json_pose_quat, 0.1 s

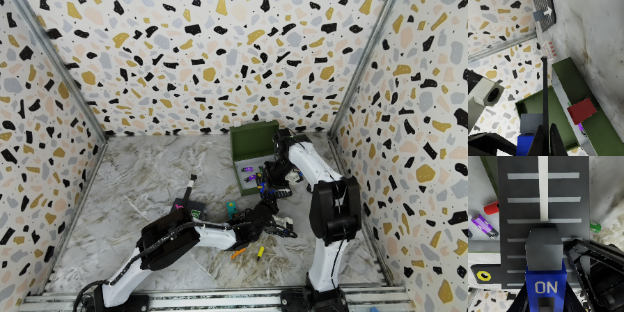R 355 -183 135, -2 36 -93, -98 -17 -5, 30. L 330 -213 100, 82 -52 -24, -2 38 -92, 5. Camera -119 -55 884, 64 -2 -77, -3 -100 0
{"right": {"position": [0.355, -0.183, 0.135], "rotation": [0.135, -0.755, 0.629, 0.126], "gripper": 0.030}, "left": {"position": [0.330, -0.213, 0.100], "rotation": [0.380, -0.265, 0.740, -0.487], "gripper": 0.005}}

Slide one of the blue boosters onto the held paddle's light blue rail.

{"right": {"position": [0.354, -0.183, 0.135], "rotation": [0.137, -0.755, 0.629, 0.128], "gripper": 0.041}, "left": {"position": [0.330, -0.213, 0.099], "rotation": [0.379, -0.265, 0.741, -0.486], "gripper": 0.000}}
